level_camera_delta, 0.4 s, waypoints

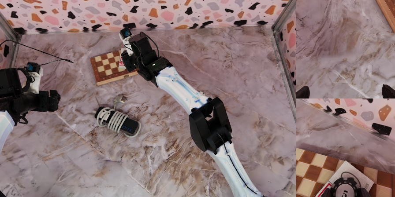R -86 800 563, -45 59 67, 83 0 56, 38. L -363 754 356, 6 83 55, 100 -1 -9, 90. Camera 877, -1 91 42, 100 1 0

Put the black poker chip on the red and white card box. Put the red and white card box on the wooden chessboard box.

R498506499500500500487 L500502499499500500502
